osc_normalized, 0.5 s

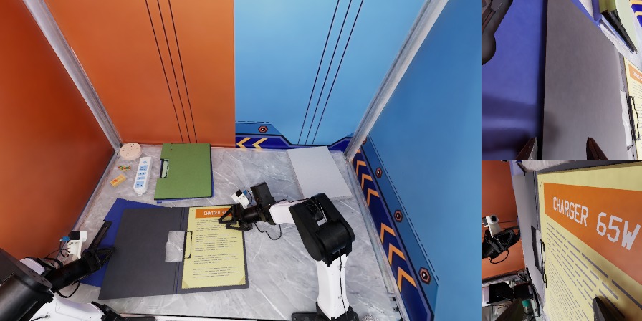R 320 0 38, -8 90 -43, 4 -42 -90, 55. L 220 399 34, 68 -50 -54, 3 -71 70, 39. Camera -56 -40 835, 65 -2 -76, -2 -100 1

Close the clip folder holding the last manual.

[0.001, -0.001, 0.000, 0.000, 0.000, 0.000, -0.19, 0.004, -0.031, 0.159, -0.170, 0.005, -0.005, 0.16]
